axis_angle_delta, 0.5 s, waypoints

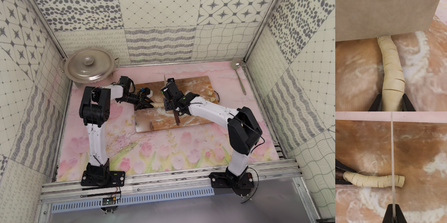R 363 -14 127, 62 14 -77, 23 -97 1, 3. L 398 97 35, 0 -88 -47, -100 0 0, 24. Camera -185 20 944, 51 -1 -86, 1 -100 2

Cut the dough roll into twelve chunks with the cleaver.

right position: 0.1 -0.1 -0.5; rotation: -0.67 0.46 -0.59 0.8; gripper: 0.0
left position: 0.0 0.0 0.0; gripper: 2.2
